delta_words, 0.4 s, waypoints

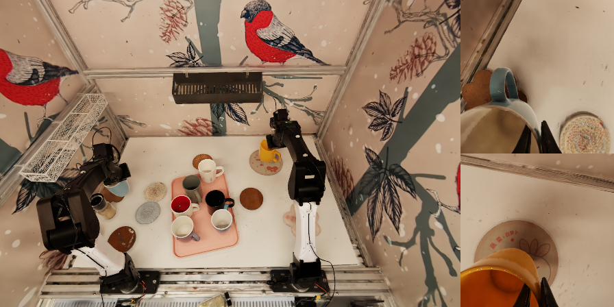R 212 756 691, 2 89 45, 99 -8 11, 11. L -494 768 517, -17 88 43, 91 -3 42, 10. Camera 877, -1 76 65, 100 1 0

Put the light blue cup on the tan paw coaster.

R down 1 away 1 tipaway 0 close 11 L left 40 up 22 away 16 tipaway 5 ccw 13 tipleft 5 close 10
